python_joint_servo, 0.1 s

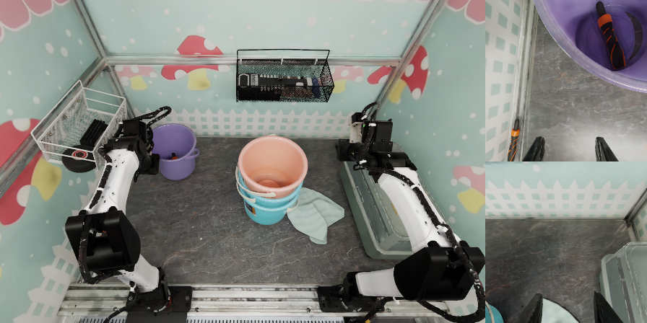R joints 0 80 78 -34 0 1, 415 -304 291, 81 -1 -58, 0 -100 1, 42. L joints 8 91 86 -58 -8 8, 377 388 201, 42 21 -88, 11 -98 -18, 38. Camera -128 59 848, 64 -2 -77, 0 -100 2
right.servo_j([-0.002, 1.388, 1.360, -0.598, -0.004, 0.012])
right.gripper.move(0.042)
left.servo_j([0.144, 1.592, 1.501, -1.010, -0.141, 0.136])
left.gripper.move(0.038)

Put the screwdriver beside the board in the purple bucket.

left.servo_j([0.175, 1.531, 1.335, -0.944, -0.212, 0.175])
left.gripper.move(0.037)
